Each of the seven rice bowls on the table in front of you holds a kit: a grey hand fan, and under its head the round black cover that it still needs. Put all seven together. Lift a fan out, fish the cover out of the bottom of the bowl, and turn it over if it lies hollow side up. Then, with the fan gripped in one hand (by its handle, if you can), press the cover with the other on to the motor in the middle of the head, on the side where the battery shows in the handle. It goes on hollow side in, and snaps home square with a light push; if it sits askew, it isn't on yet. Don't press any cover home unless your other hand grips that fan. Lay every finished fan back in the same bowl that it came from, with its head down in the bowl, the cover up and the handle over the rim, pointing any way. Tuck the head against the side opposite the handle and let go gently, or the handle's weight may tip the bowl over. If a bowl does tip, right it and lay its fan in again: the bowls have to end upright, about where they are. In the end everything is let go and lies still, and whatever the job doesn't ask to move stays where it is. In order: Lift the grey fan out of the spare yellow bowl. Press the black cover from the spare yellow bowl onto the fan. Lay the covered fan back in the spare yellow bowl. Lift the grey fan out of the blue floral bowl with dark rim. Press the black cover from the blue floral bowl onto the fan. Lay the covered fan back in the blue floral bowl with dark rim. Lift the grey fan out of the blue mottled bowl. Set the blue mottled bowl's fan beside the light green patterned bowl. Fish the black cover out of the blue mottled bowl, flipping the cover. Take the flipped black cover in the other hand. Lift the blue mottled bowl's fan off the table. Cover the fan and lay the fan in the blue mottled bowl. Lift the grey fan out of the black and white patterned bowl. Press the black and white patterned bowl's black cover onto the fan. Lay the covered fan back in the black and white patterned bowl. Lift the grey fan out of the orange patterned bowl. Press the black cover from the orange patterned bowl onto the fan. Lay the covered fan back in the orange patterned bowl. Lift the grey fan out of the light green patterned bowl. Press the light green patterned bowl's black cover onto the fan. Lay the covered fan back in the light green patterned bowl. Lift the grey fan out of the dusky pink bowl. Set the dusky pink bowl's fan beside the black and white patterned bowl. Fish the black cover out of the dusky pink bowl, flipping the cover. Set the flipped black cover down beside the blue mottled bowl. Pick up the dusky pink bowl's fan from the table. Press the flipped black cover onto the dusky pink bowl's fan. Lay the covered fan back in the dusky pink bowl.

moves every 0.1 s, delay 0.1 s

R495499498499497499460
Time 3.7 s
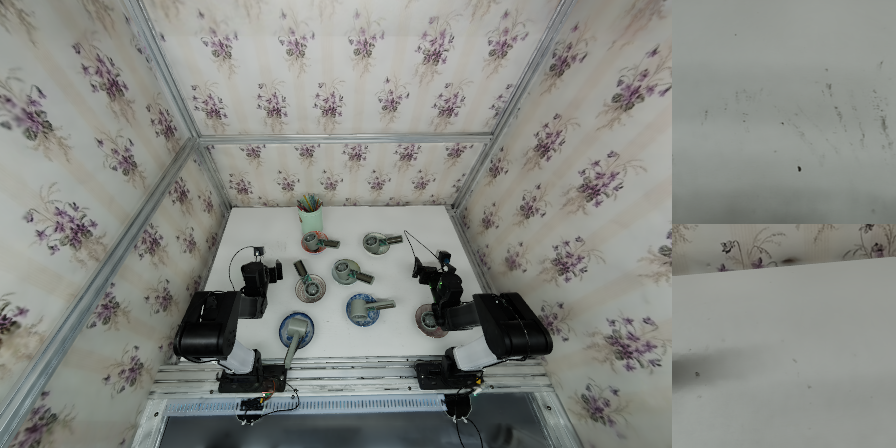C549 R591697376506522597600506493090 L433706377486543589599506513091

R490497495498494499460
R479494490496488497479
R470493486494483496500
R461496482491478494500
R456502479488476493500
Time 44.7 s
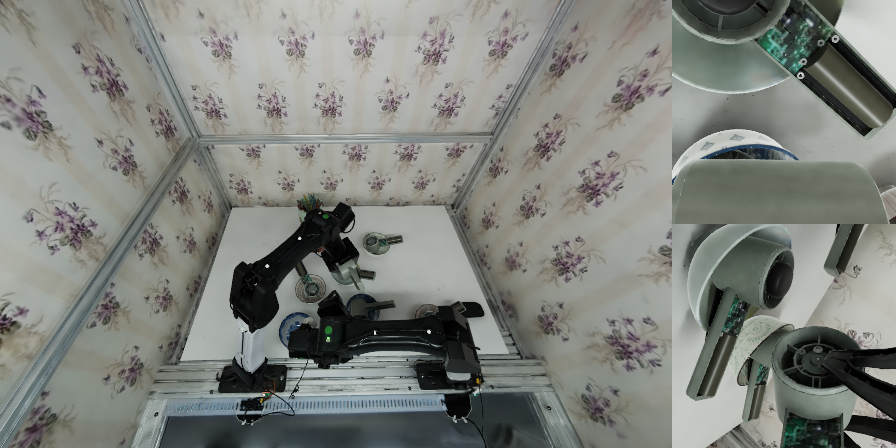C549 R505674327508551585453426549053 L512680355536593497585469542057

R506486513507499495500
R507488512506499495500
R508488512506498496500
R509488512506498496500
R508485510506499497500
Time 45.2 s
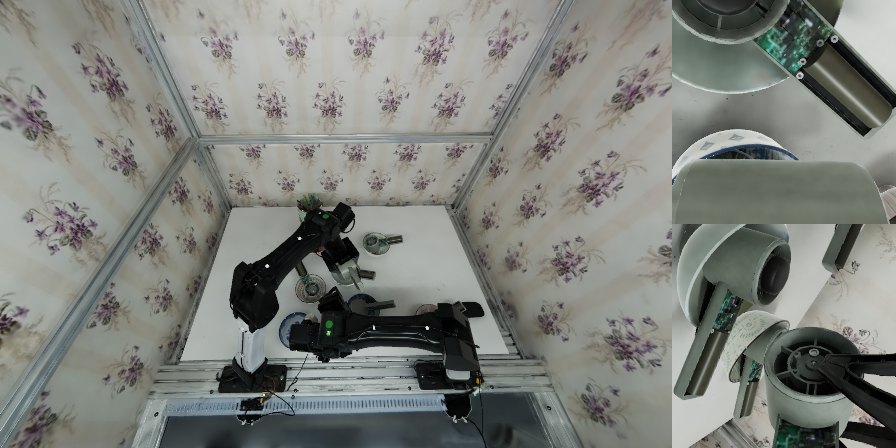C549 R506676330510550586450428548053 L512680356536593497585468542057

R506480507506499499500
R505480505506499499500
R505480504506499499500
R506480504506499499500
R506480504506499499500
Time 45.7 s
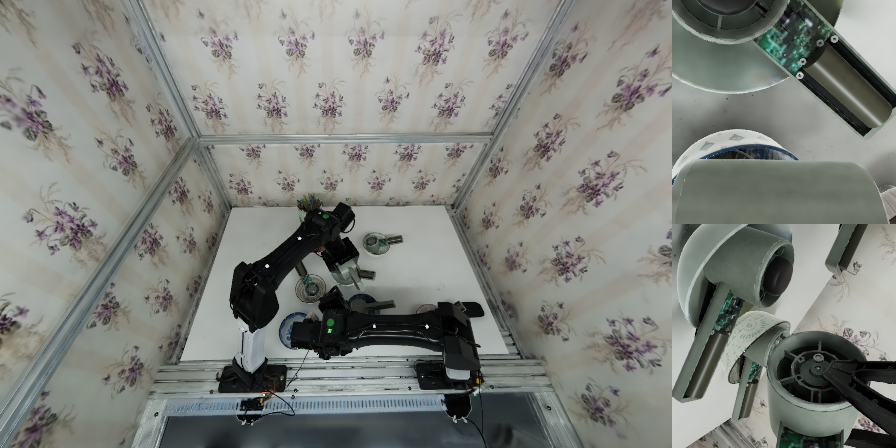C549 R506676331510550586450428548053 L512680356536593497585468542057

R506482504505499499500
R504488503504500499500
R503495502502500498500
hold
hold
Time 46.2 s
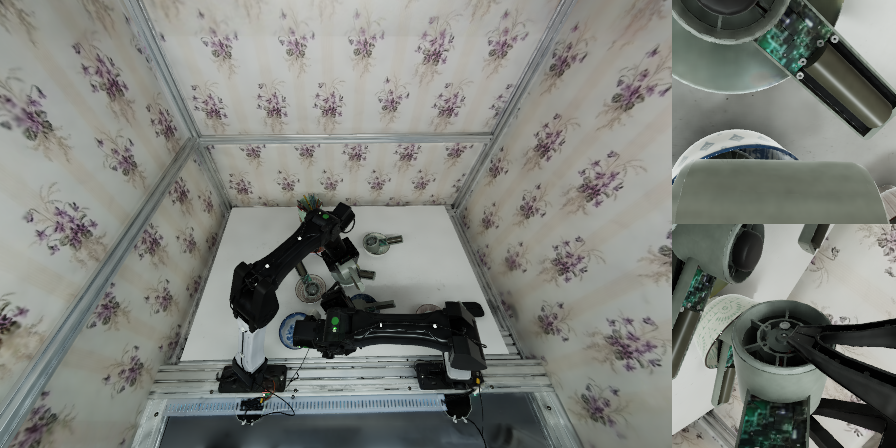C549 R507671332509546588449426544053 L512680356536593497585469542057

hold
hold
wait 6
R503503505501500503500
R508506510501500506500
R516509518502499508500
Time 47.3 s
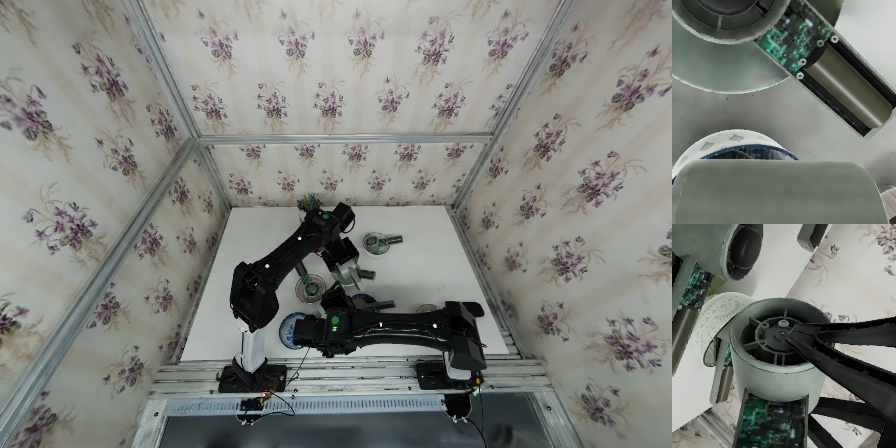C549 R507671333509545589449426543053 L512680356536593497585469542057

R520507524503499511500
R515502524503498511500
R507499523503498509500
R500500516502497507500
R500502513501497504500 L499501498
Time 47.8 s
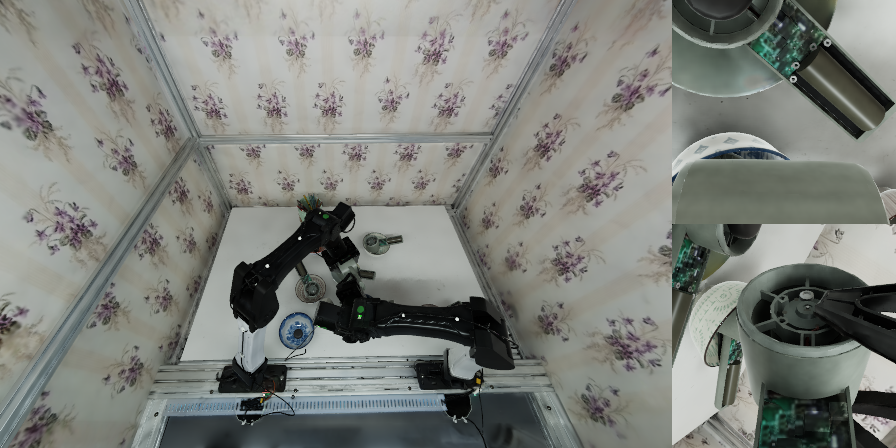C549 R517674341508544589454422542053 L513680356536593498585468542057

R498501505500497504500
R496500501500497504500
R496500499499498504500
R498501498499498503500
R499502498499498503500
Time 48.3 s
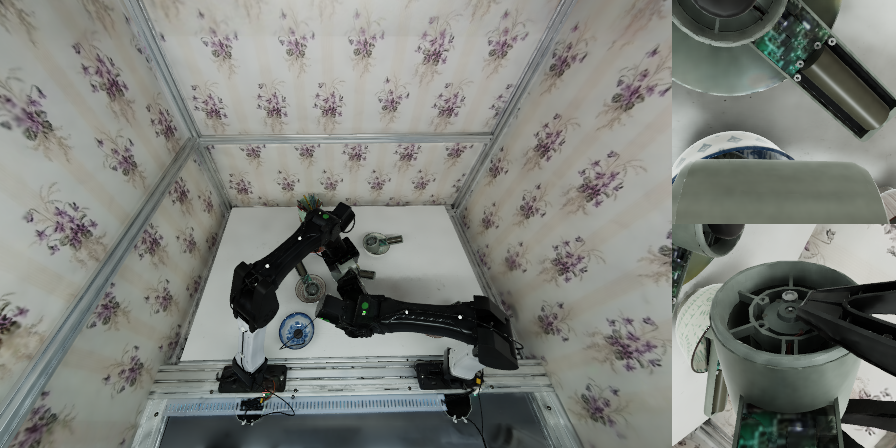C549 R517674345507542590455421541053 L513680356536593498585468542057

R499502498499498503500
R499501498499499502460
R499500499499499502460
R499501499499500501464
R500503499499500500465
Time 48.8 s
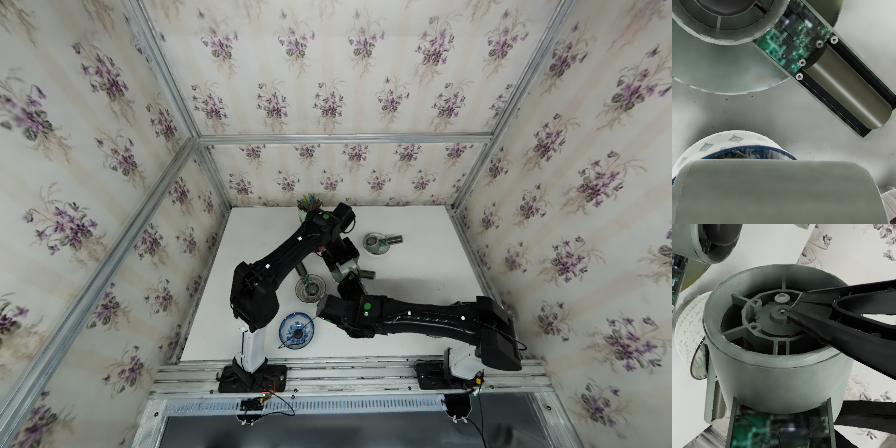C549 R517674345504543590456419540036 L513680356535593498585469542057

R500502499499500500465
R500502499
R500502499
R501502499 L500500500500500500522
R501502500 L500499500500500500522
L500499500500500500519
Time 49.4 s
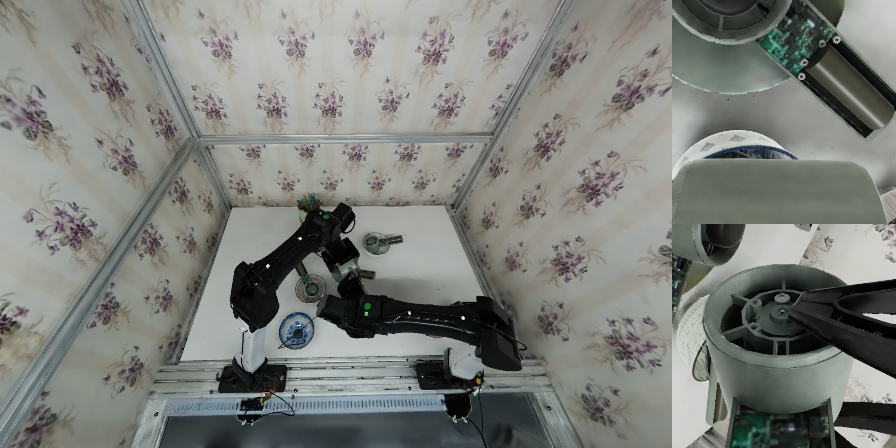C549 R517675344504544590456420541036 L512680355535594497585469542067

R501497501
R500495502503501500490
R500495502503501500490
R501495503503501500490 L496490501
R501495502503501500490 L493481501
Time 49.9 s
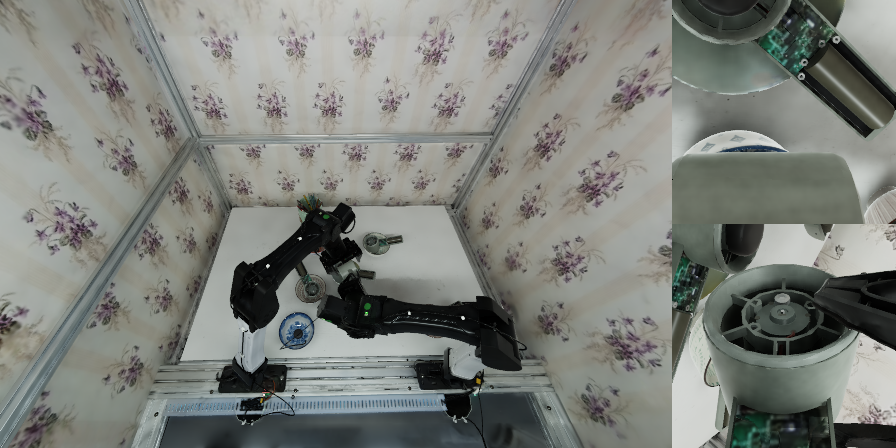C549 R517676344504546589456421543036 L512680355535594497586469541077

R500495502 L485470498500501500500
R500496502 L477467495
R500497502 L474471490499502502500
R499498501 L469484480499504504500
L466494471501506505500
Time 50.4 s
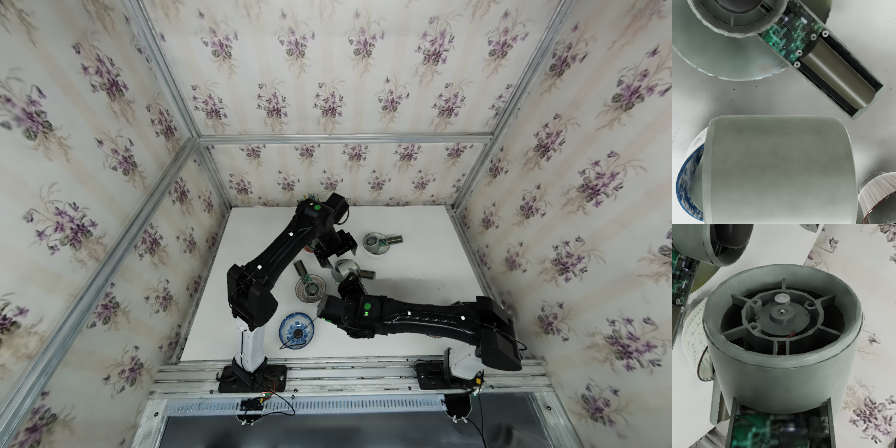C549 R517675344504544590456420541036 L507671356535594498586468540077

L462501465502507506500
L470502475503505505500
R500500500499500502490 L470504483504505505500
R500501500498500504490 L466509486504505505500
R500501500498499506490 L459513484504505506500
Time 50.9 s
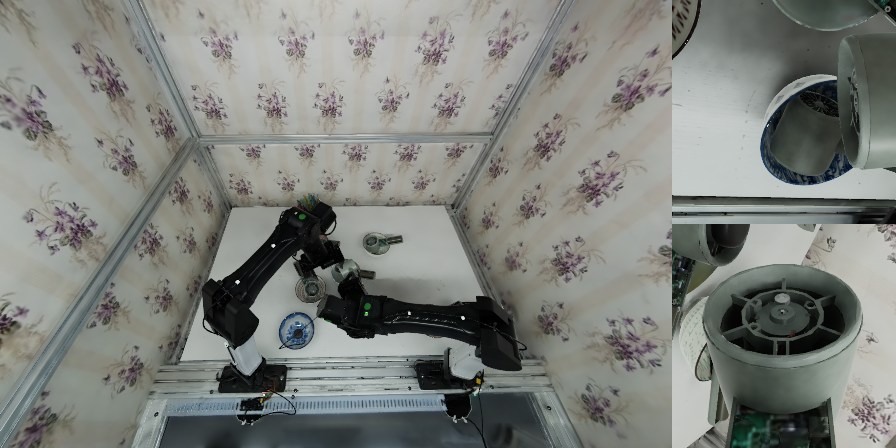C549 R517675345504543590456420541036 L497670344531595495590472534077

R500502500497499506490 L468507489505505504500
R501503500495499509490 L469505491507506504500
R499503500494498512490 L467508490506506504500
R499505500493498514490 L459513487505506506500
R498504499493498513490 L467509491505505505500
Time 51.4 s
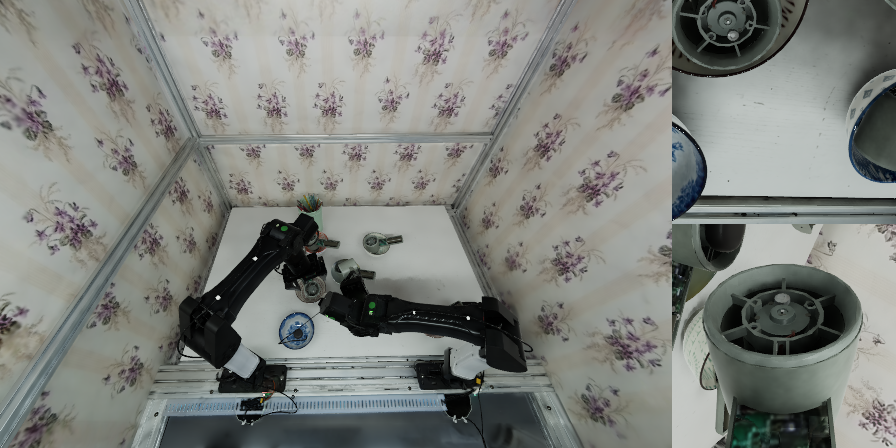C549 R518675345502545590461418542036 L484675338526597495593476528077

R496505499493498515490 L468508491506506505470
R495506499492498517490 L467510488505507505470
R496506499491497519490 L460514484505508506484
R494504499492497517490 L468510489504507506500
R493503498492497518490 L476513484505509507500
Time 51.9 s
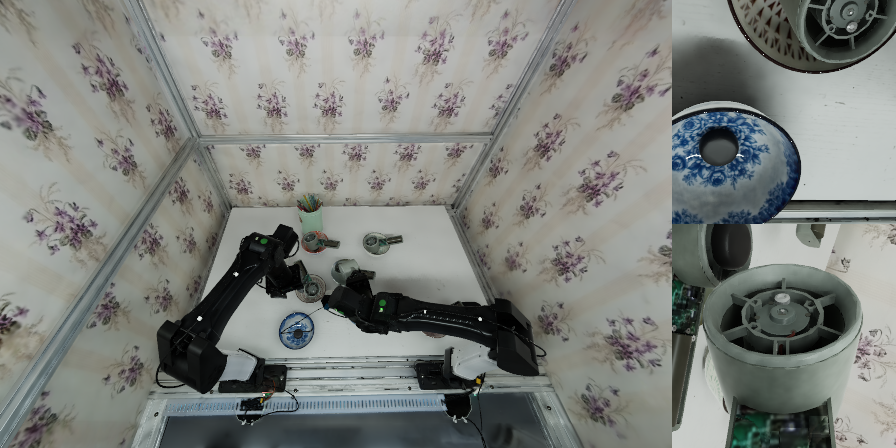C549 R519676346495550586473416547036 L469679331520598498596480522048

R491504498492497520490 L481519477505511509500
R492506499491497521490 L479525469505512511500
R492504499490497524490 L492524469507512511500
R490503499490497526490 L504523472508512511500
R489501498491496524490 L511521479507509510500
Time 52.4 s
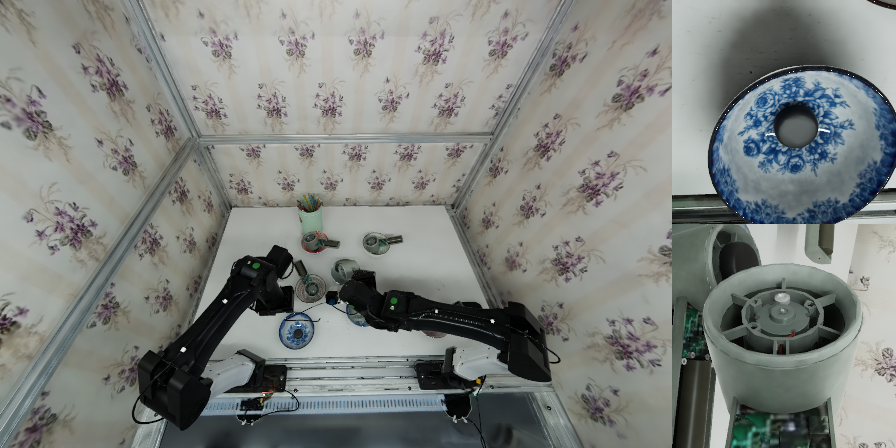C549 R521678347485555583489416553036 L463687318511599500599489505048

R487501498490496526490 L512523486507504509500
R487501498490495527490 L511523492507500508500
R487500498491495525490 L507520497506498506500
R486498498492495526490 L505518503506496503500
R484497498492495527490 L503518508505495502500
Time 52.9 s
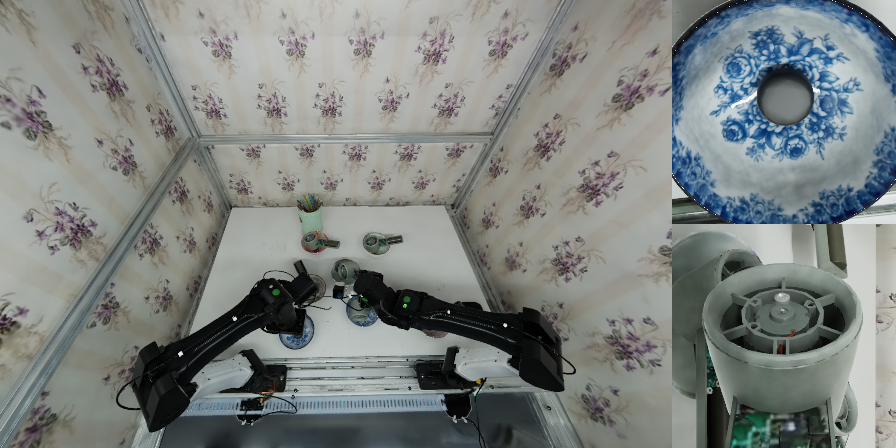C549 R522681348473557577507421561036 L468696310501600503600499491048

R484496497492495525490 L502518509504496502500
R484495498491495528490 L502516509503497502500
R483494498491494529490 L502514509503497501500
R484493497493494526490 L501510507503498501500
R483492497493494528490 L500507505503498502500
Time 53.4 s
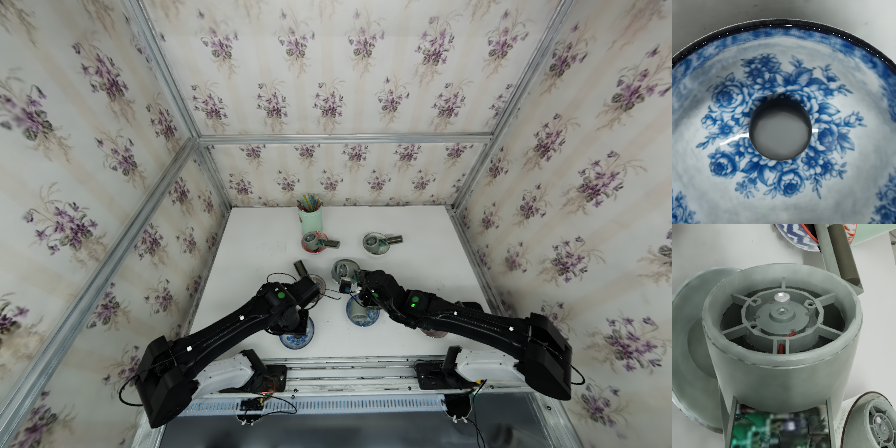C549 R523683349461557573524430567036 L469701312501600505600499493048

R482490497492493531490 L499505504502498502500
R483490497491493533490 L498504503502498502500
R484488498491493534490 L497504503501498502500
R481485497493492532490 L496504502501498503500
R481483496494492531490 L497503502501498502500
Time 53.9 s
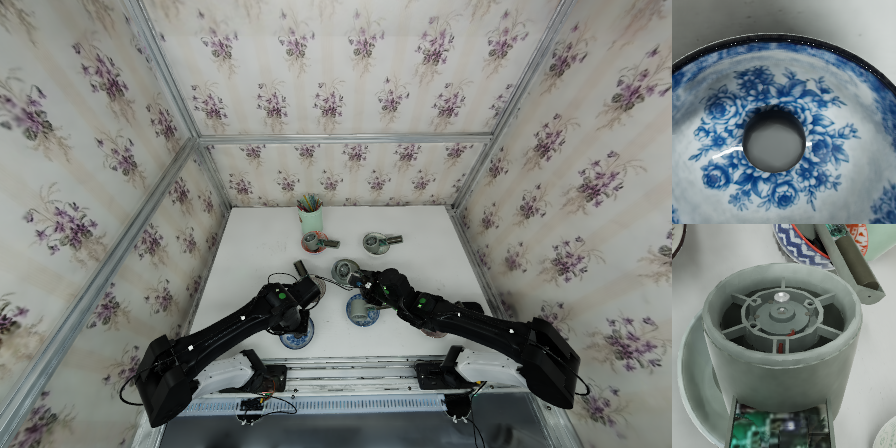C549 R524687350448552567541446574036 L470702312501600507600499494048

R481481496496492528490 L498502501
R482480496497493525490
R483480495498493521490
R484481495499493518490
R486484495500493514490
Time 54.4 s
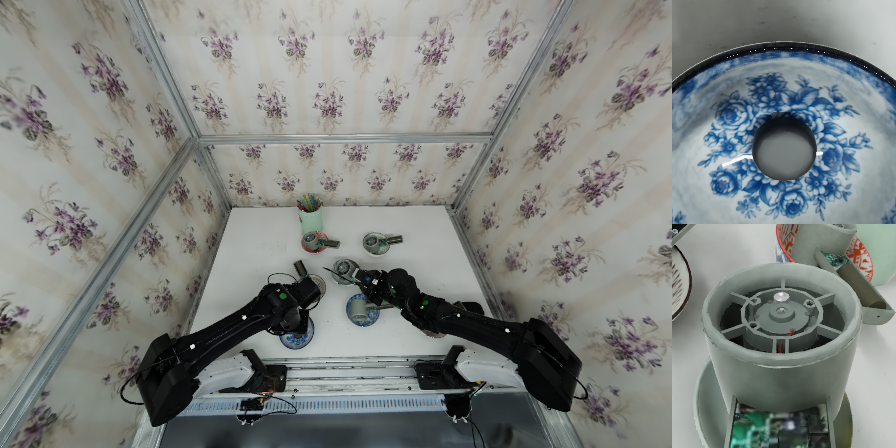C549 R523686351438545565550459576036 L469703313499600507600501496048

R487486495500493511490
R488487495500494509490
R489488495501494508490
R491490496501495507490
R493493497501496505490
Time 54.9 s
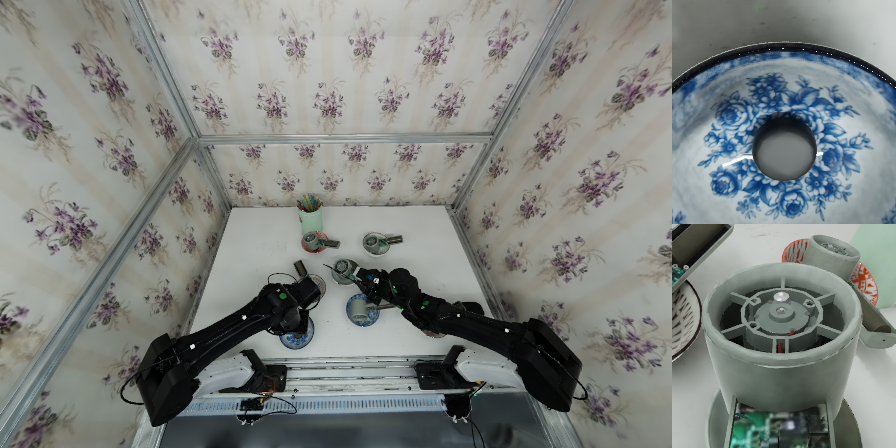C549 R520684350432539563551464578036 L469703313499600507600501496048

R496496498500497503490
R498499499
hold
R500502500
R501502501
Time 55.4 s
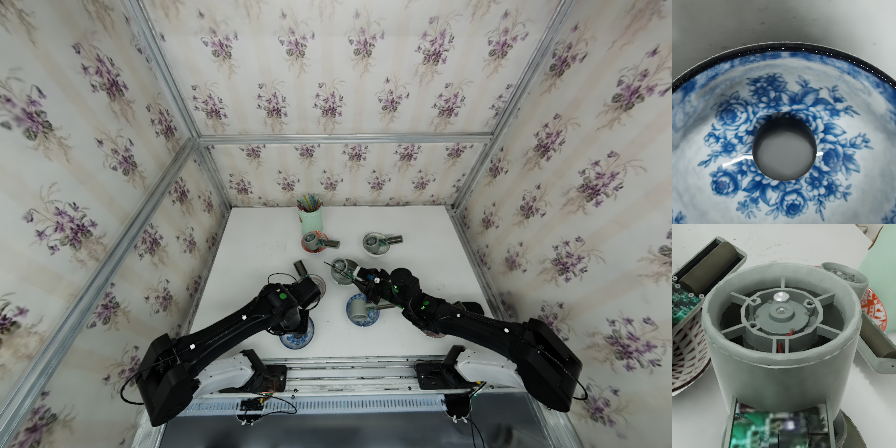C549 R519682349429536560550466580036 L469703313499600507600501496048

R501502501
R501502501
R501502500
R501502500
R501502500
R501502500
R501502500 L501509501
L502519503
R500502500 L502528504
R500502500 L504530506
L506525507
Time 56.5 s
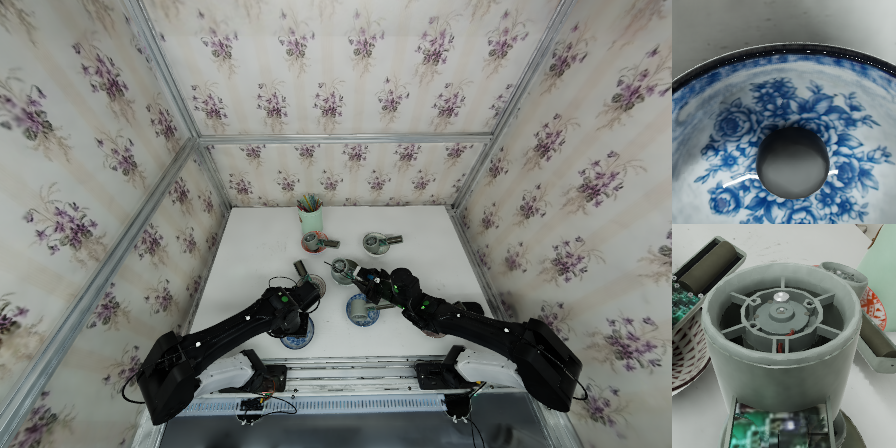C549 R519682350429536560550466580036 L468709312498600506600502496048

L507521508
L506517508
L505515507
L504512506
L503511505
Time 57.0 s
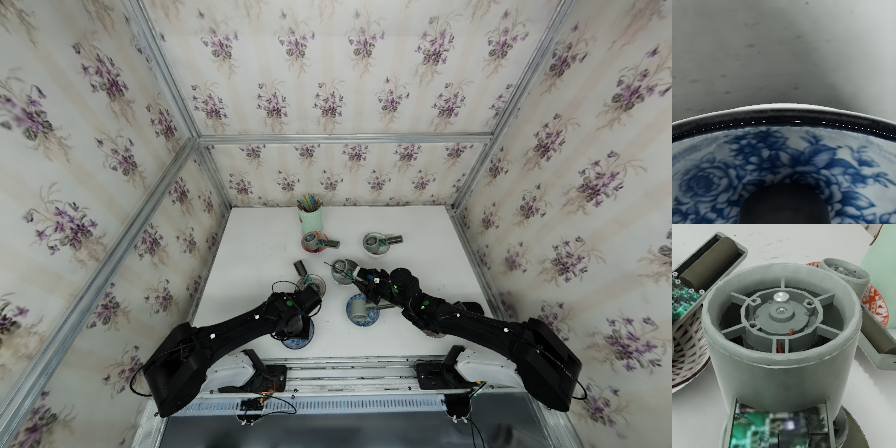C549 R519682350429537560550466580036 L469716313499600507600501495048

L502511504
L501508504
L501508504
L501508504
L500509502
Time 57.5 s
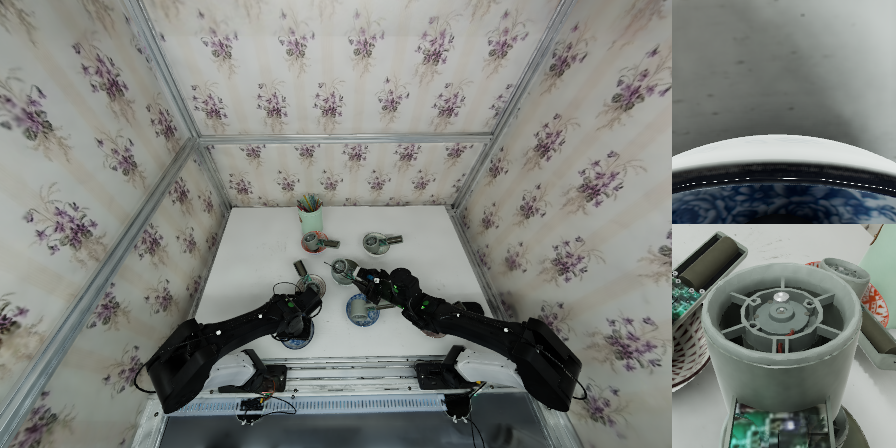C549 R519683350429537560550466580036 L470719314500600508600501495048

L500506502499500501490
L500503502499500501490
L500502502499500500495
L500501502
L500501502
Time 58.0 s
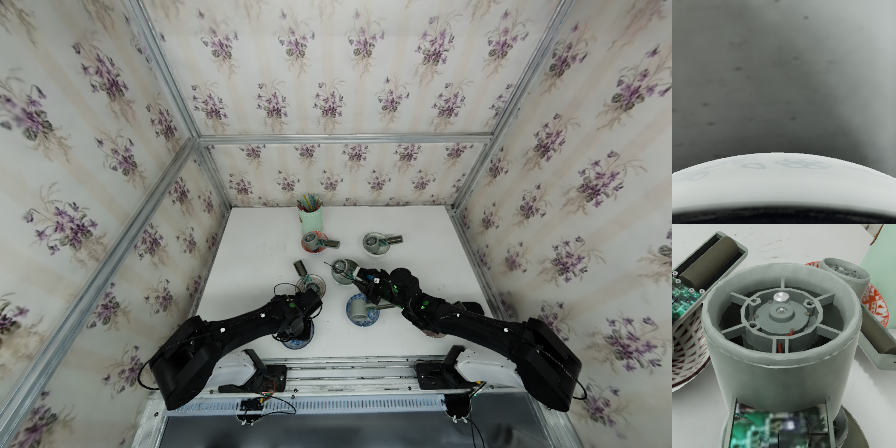C549 R519683350429537560550466580036 L470721314499600507600501495038

hold
hold
hold
hold
hold
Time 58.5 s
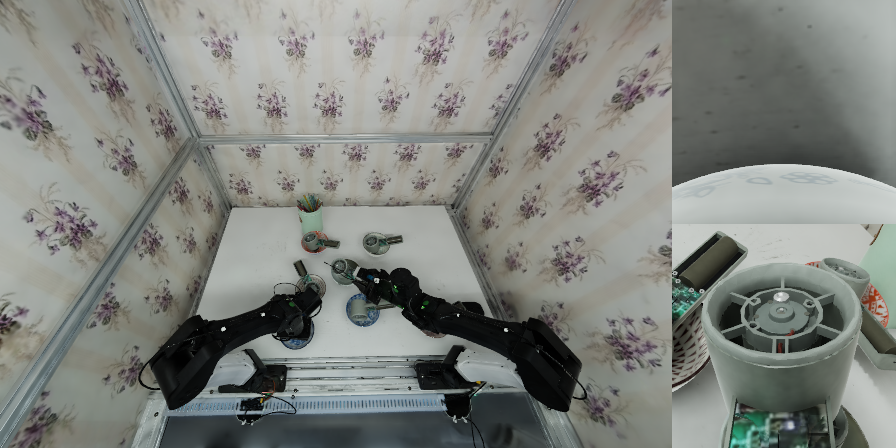C549 R519683350429537560550466580036 L470722314499600507600501495038

R500500500498501501490 L501500500500500500462
R500500499497501502490 L501500500500500500462
R501501499495501503490 L501500500500500500470
R501501499493501503490 L501500500500500500470
R501501499494501503490 L501490500500500500470
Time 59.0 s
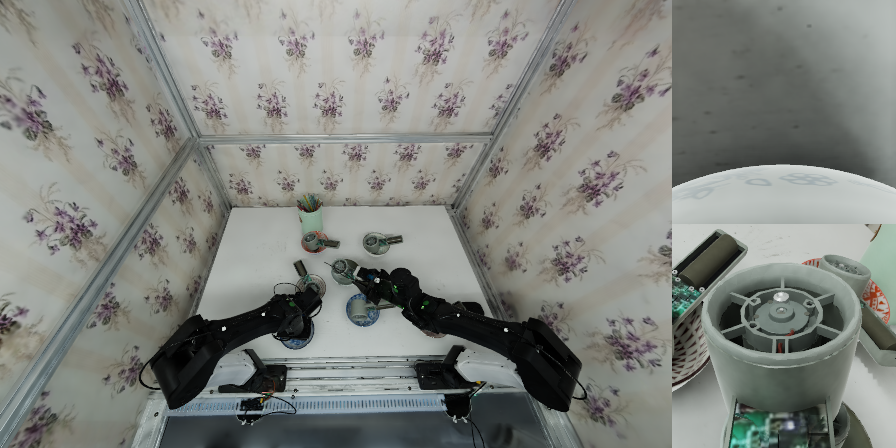C549 R519683350429537560551468580036 L470722314499600507600501495031

R500499498494501503490 L500480500
R498497498496500503490 L501466500
R498496499498500503490 L500455498
R498494500499500503490 L497452495
R498494500 L498454497500502502490
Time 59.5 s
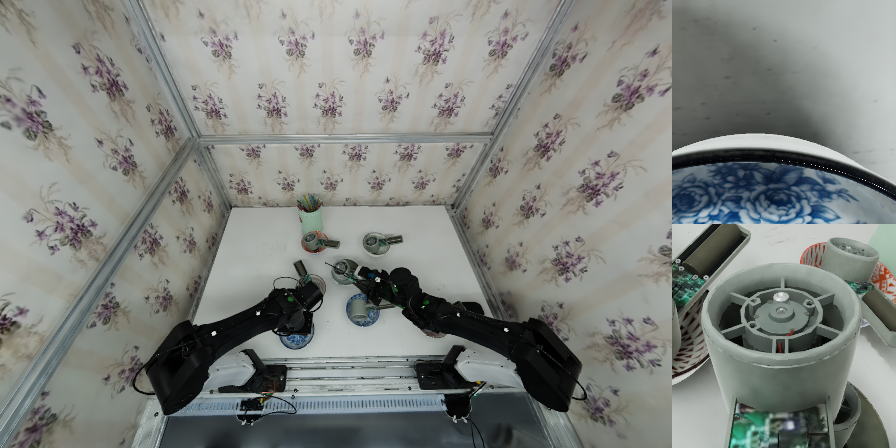C549 R520685349430540559552473581036 L472712316502600509600498495031

R498494500 L500457500499504502490
R498494500 L503458505500506502490
R498494500 L501471503500506502490
R499494501 L504476507500508501490
R499495501 L507478512501510501490
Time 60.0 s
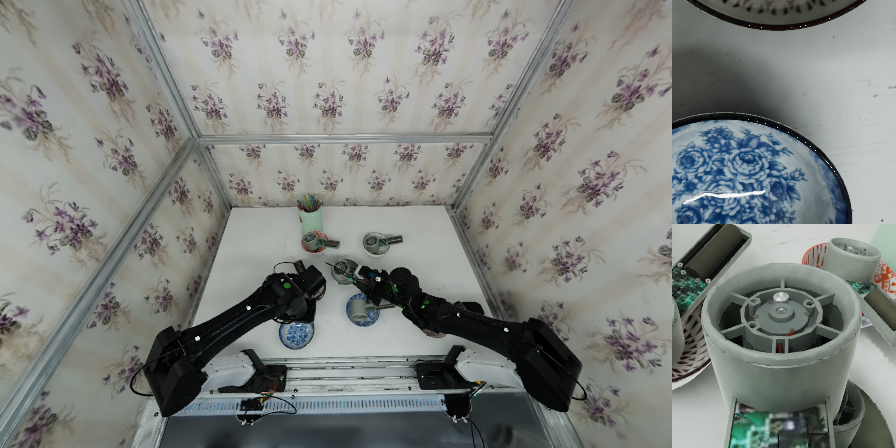C549 R520684349429540558553475581036 L476696320505599512599497490031

R499496500 L515472521503511499490
R500497500 L513476518503510498490
R500497500 L513476518503510498490
R500498500 L514475519503511498490
L518471524504512498490
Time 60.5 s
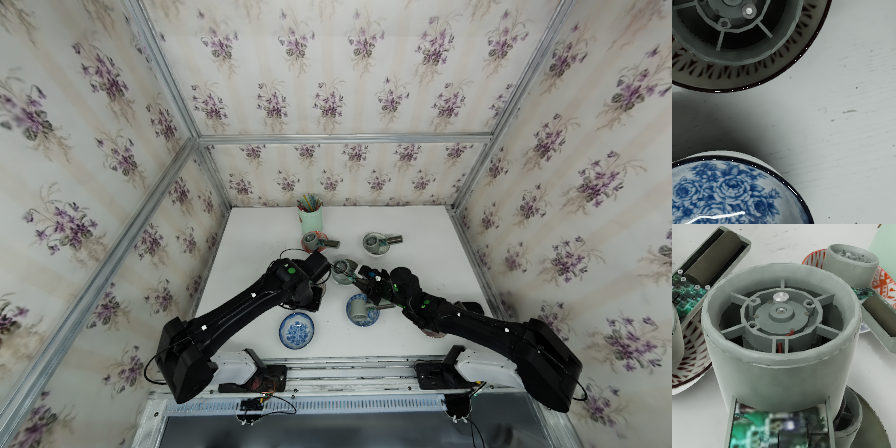C549 R519683349429539559553475581036 L481688327508599514598495479031

L514476518504510498490
L513476517504511498490
L514475518504511498490
L518470525505512497490
L514477519504510498490
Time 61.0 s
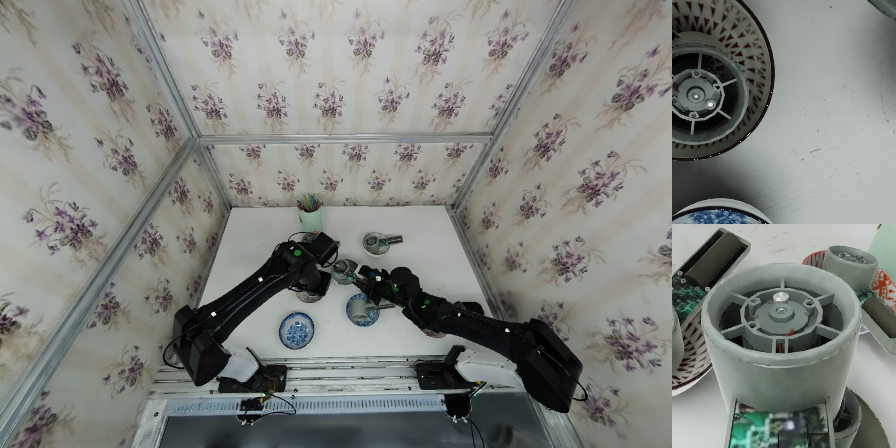C549 R519683349429539559553475581036 L489678337513597518594494466031

L514477517503511498490
L514476518503511498490
L517473521504511497490
L519476524504512497490
L519481521503512498490
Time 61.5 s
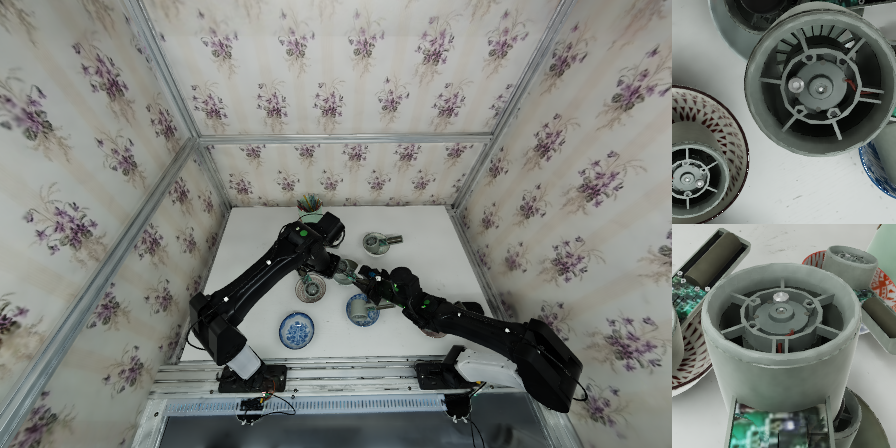C549 R519683349429539559553475581036 L496670346519596522589493456031

L514487516502510498490
L511499511501507499490
L507507507501505499490
L507508506501503499490
L507510507502502499490
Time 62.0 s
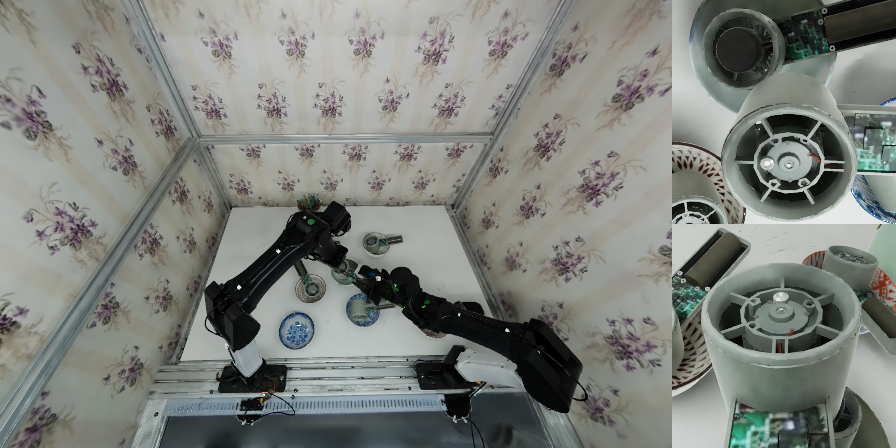C549 R519683349429539559553475581036 L501667353522595522584492446031

L507510507
L507511506
L507509506
L506507505
L506506505
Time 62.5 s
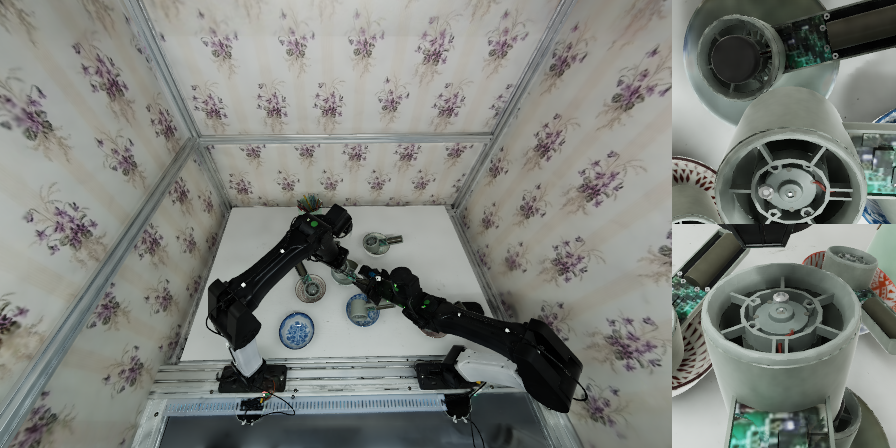C549 R519683349429539559553474581036 L502671354522595521584493446031

L506507505
L506508504
L506506504
L505504503
L504501502
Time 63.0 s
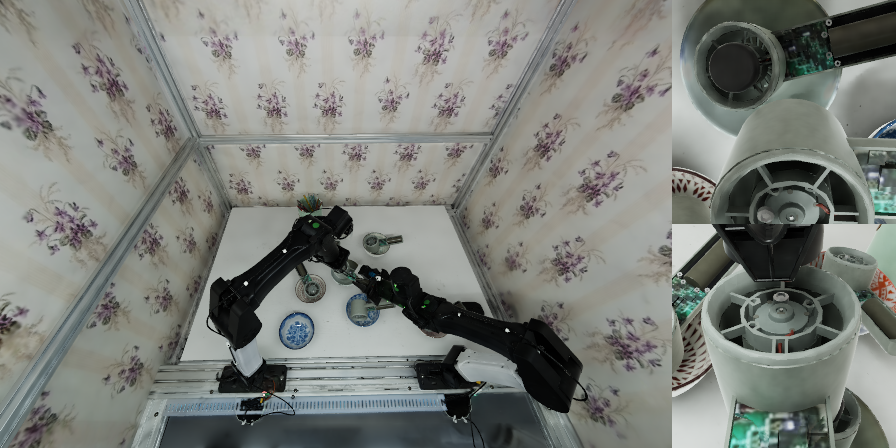C549 R519683349429539559553474581036 L503673355523595522584492446031

L504501501
L503501501
L503501501
L503501501
L502500501
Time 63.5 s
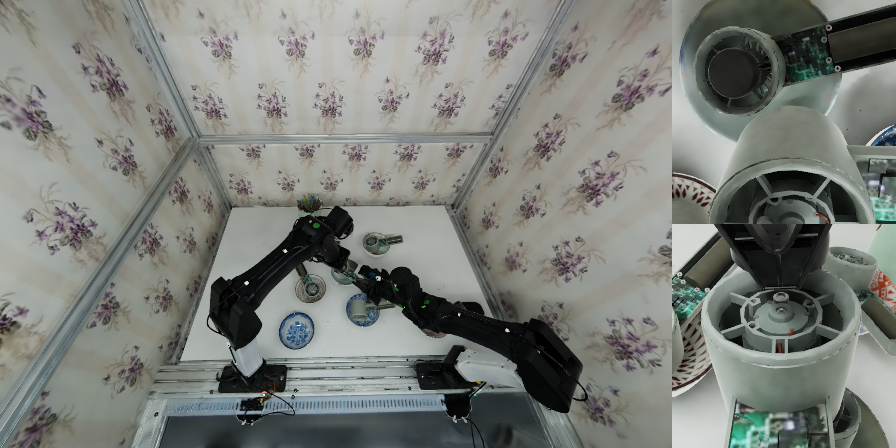C549 R519683349429539559553474581036 L504674356523595522584492446031

hold
hold
hold
hold
L501503499
L503507499
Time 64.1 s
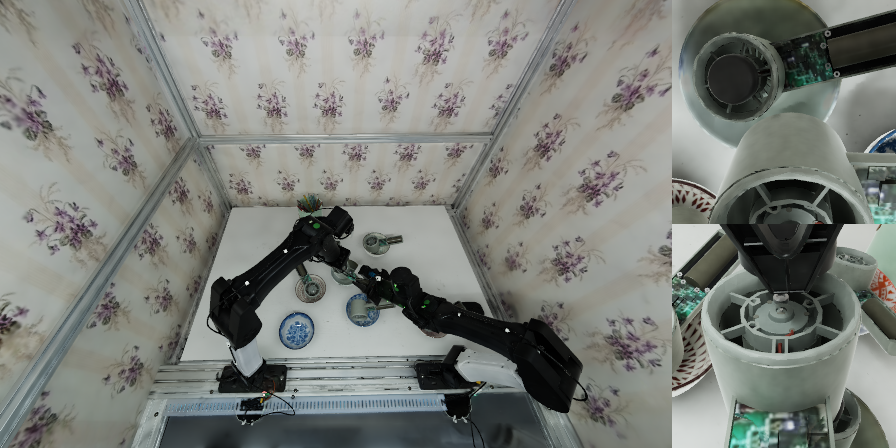C549 R519683349429539559553474581036 L504674356524594523583492445031

L503508499
L503505500
L502502502
L502501502
L502501501
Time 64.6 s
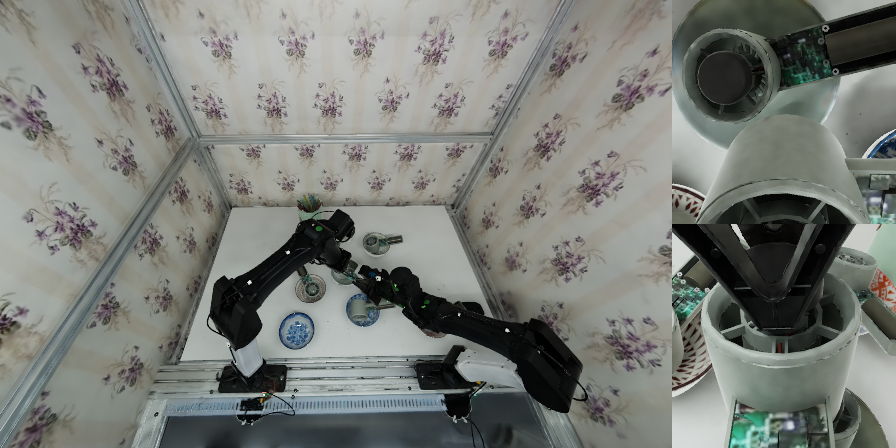C549 R519683349429539559553474581036 L505677356523595522583492445031

L501502501
L501503501
L501504501
L502509501
L503514502
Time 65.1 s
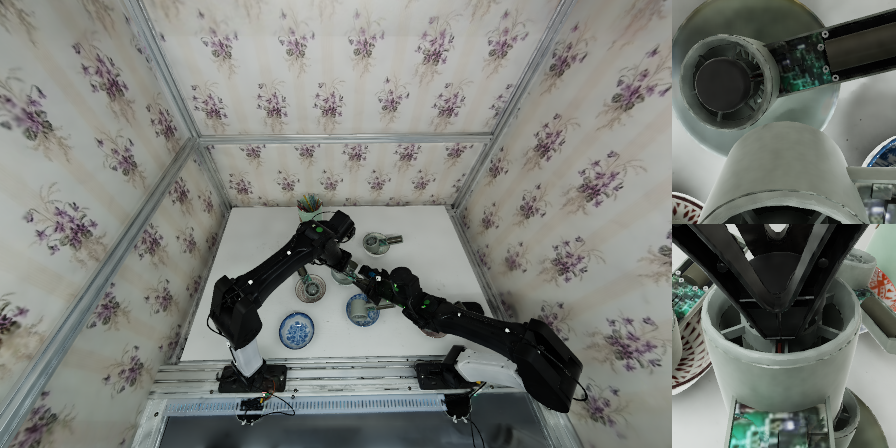C549 R520684349429539559553474581036 L505678356524594522583492444031

L504517503
R498495501 L504519503
R498495501 L503518503
R497493501502499503490 L502519503
R495489501503498504490 L500515502
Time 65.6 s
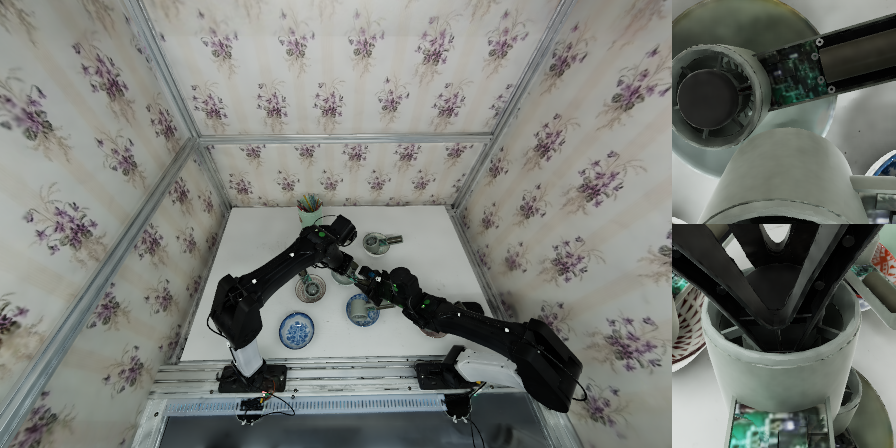C549 R521686349432543559553475581036 L507683356526594523582491443031

R494487501504498504490 L499512502
R493486500504498504490 L499511501
R493486500504498504490 L498511501
R494486500504498504490 L497506500
R494487500503498504490 L496501499498498502490
R494487500503498504490 L495495498
R494487500503498504490 L494489496
R494488500503498504490 L494488496
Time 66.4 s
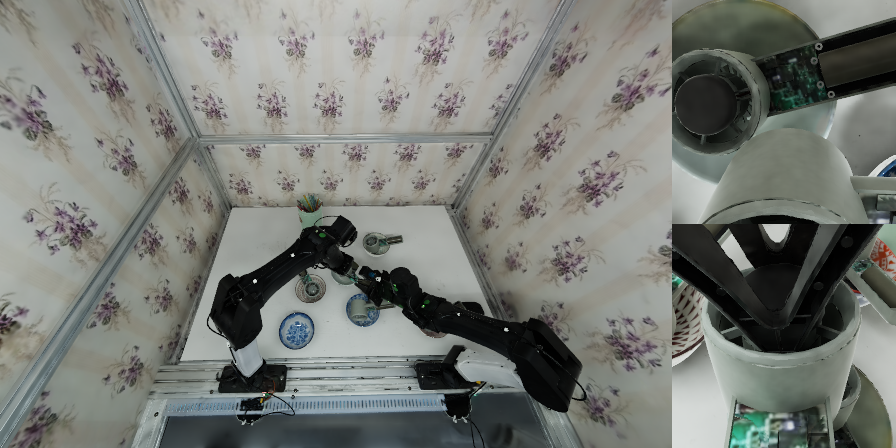C549 R521686350432543559554475580036 L507683357526594524582492443031

R496491500502498503490 L494489495
R497494499 L496493496
R498496499 L497495496
R499497500 L498497497
R500498500 L498497498
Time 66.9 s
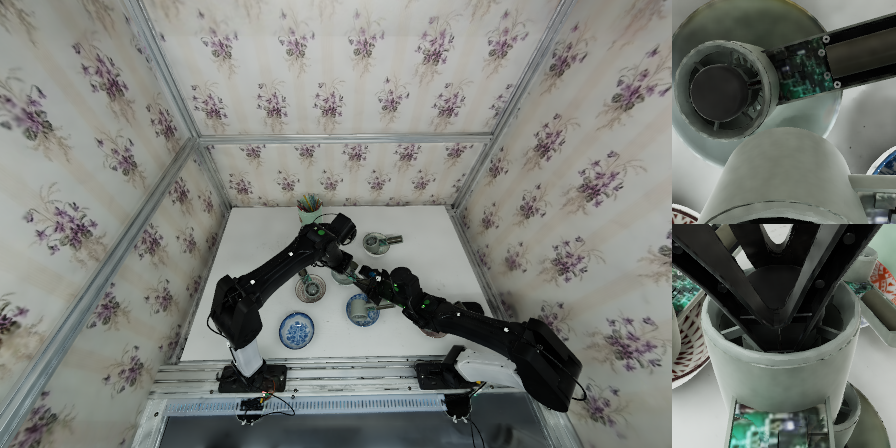C549 R520684349429540559553475581036 L506680356524594524583493444031

R500498501 L499497498
R500498501 L499497498
R500498501 L499497498
R501499501 L500498499
hold
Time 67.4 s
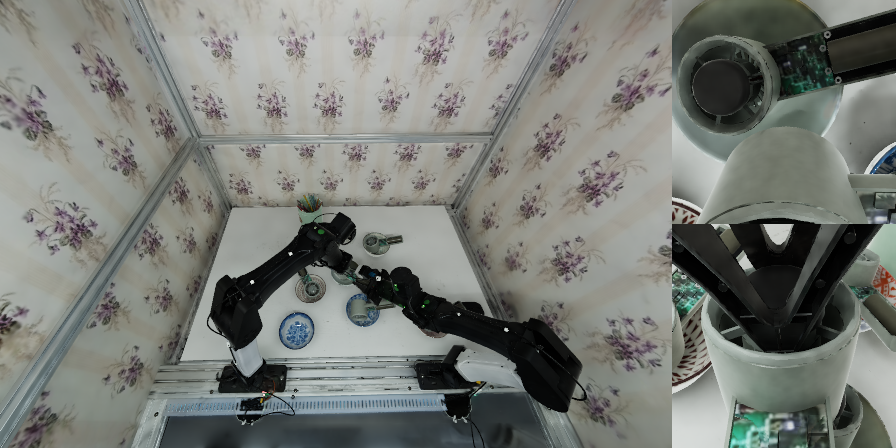C549 R520684349429539558552475581036 L506680356523594523583493444031

hold
R501501501
R501501501
R501501501
R501501501 L500500499499501499514
L500500499500501500507
R501501501 L500500499500501500506
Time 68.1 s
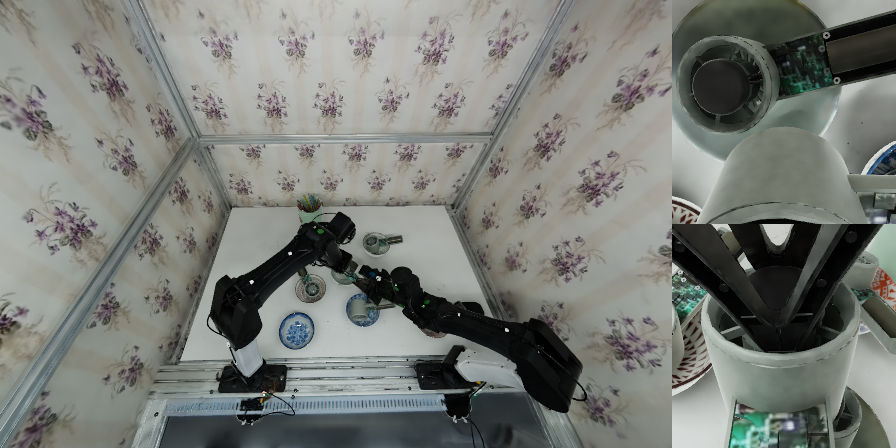C549 R520684349429539558552475581036 L506679356524594523583492445031

R502503501 L501501498
R502504501
R502504501
R502504501
R502504501 L498493498
R502504501 L496485497
R502504501 L493471495
R503505500 L490458493
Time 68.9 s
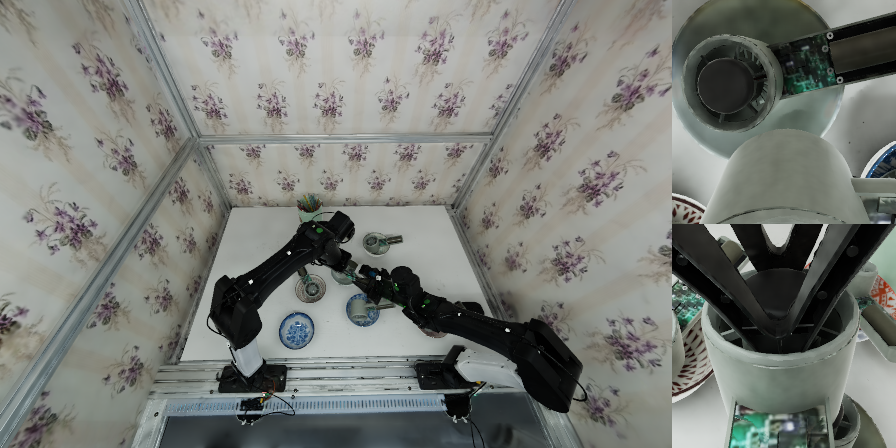C549 R519682350427537558552474581036 L505678356524594523584492446038

R504511500497502497490 L491463492
R506521498495502494490 L486467496499498501500
R507529496492502492490 L482471501498496501500
R501531490490499491490 L480471507499494501500
R494529484489495491490 L477476512500493501500
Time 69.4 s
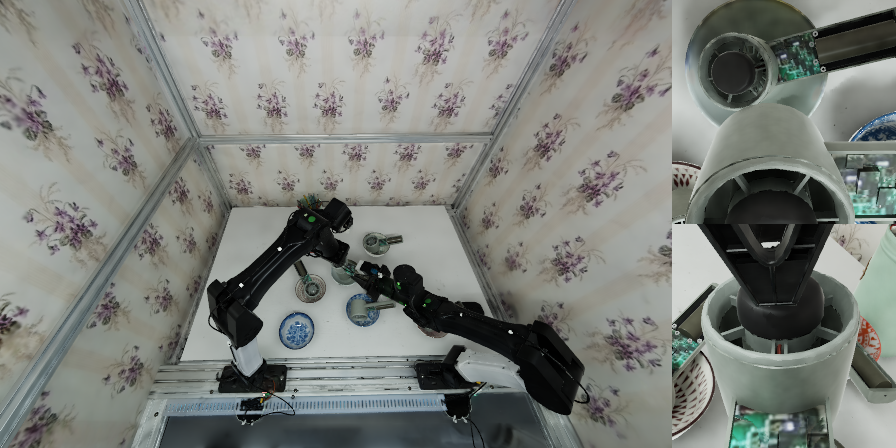C549 R518676350426530560553473580036 L503665355525594523583491446038

R483524475488490491490 L480486509499494503522
R475517470488487492490 L485491506499496503522
R474511471489487494490 L489493504500497502512
R473514469488486494490 L492494503
R473519468486485493490 L493494504
